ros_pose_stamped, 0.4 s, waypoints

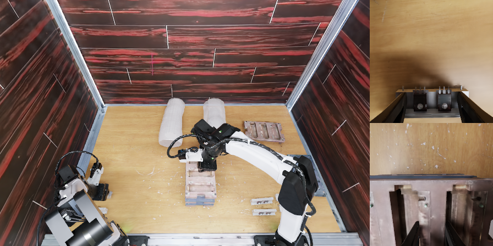R 261 -5 144, 1 26 -96, 100 -2 0, 28. L 202 435 24, 33 -2 -94, -6 -100 0, 61. Camera -111 57 890, 63 0 -78, 0 -100 -1
right_pose: {position: {x: 0.2613, y: -0.0053, z: 0.1444}, orientation: {x: -0.707, y: -0.695, z: -0.096, w: 0.092}}
right_gripper: {position: 0.0284}
left_pose: {position: {x: 0.2022, y: 0.4350, z: 0.0239}, orientation: {x: 0.986, y: -0.027, z: 0.166, w: 0.007}}
left_gripper: {position: 0.0613}

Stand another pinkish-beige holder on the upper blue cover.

right_pose: {position: {x: 0.2594, y: -0.0058, z: 0.1359}, orientation: {x: -0.705, y: -0.698, z: -0.085, w: 0.091}}
right_gripper: {position: 0.0000}
left_pose: {position: {x: 0.2015, y: 0.4344, z: 0.0235}, orientation: {x: 0.987, y: -0.025, z: 0.161, w: 0.009}}
left_gripper: {position: 0.0622}
